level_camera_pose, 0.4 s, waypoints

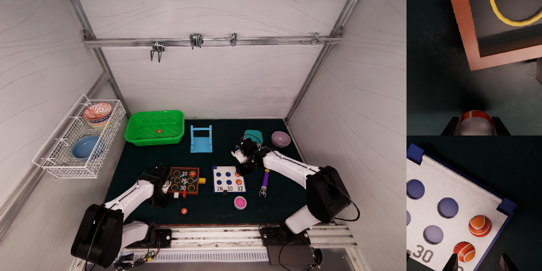R 195 786 426, -17 95 25, 86 2 51, 41. L -211 847 273, 0 100 0, 97 0 -26, 29. Camera 874, -1 76 65, 100 1 0
R549696356483595525586502551041 L447712318500600500597500474029

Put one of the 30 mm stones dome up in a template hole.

R544692356458585532574512566041 L448697319504600504598496478025
